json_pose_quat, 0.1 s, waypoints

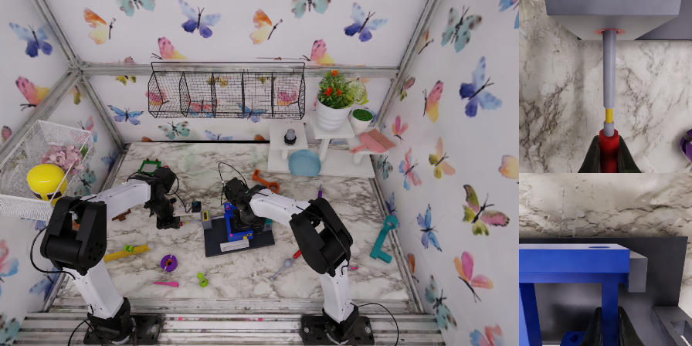R 325 -43 52, 25 5 -97, 19 -98 0, 12. L 319 215 49, 3 -15 -99, -98 -21 0, 15. Camera -125 -75 881, 63 -1 -77, 0 -100 1
{"right": {"position": [0.325, -0.043, 0.052], "rotation": [0.014, -0.987, -0.096, -0.127], "gripper": 0.012}, "left": {"position": [0.319, 0.215, 0.049], "rotation": [0.049, 0.775, -0.628, 0.059], "gripper": 0.015}}

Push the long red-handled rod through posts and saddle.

{"right": {"position": [0.324, -0.043, 0.053], "rotation": [0.014, -0.987, -0.095, -0.127], "gripper": 0.000}, "left": {"position": [0.319, 0.211, 0.049], "gripper": 0.029}}
